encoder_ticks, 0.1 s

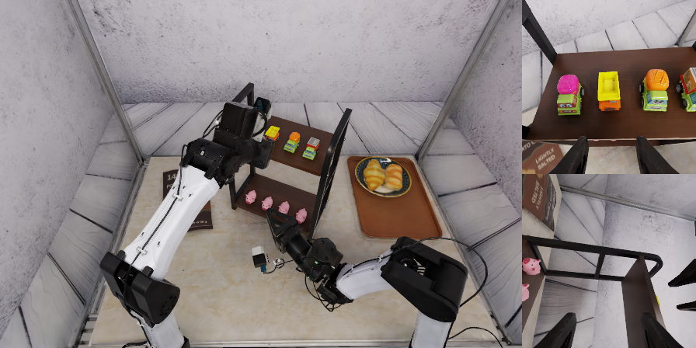R joints 54 106 39 74 15 -102, 318 56 203, 78 61 13, -21 6 98, 59. L joints -30 98 114 -50 -3 0, 419 82 378, 76 -36 -55, -45 -89 -3, 42. Camera -147 86 893, 67 0 -74, -1 -100 0
2666,3255,2491,2895,2223,889,59,1710,3161,3349,1479,2016,2050,42

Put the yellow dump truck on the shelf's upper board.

2666,3255,2491,2895,2223,889,59,1706,3084,3308,1450,2012,2046,43
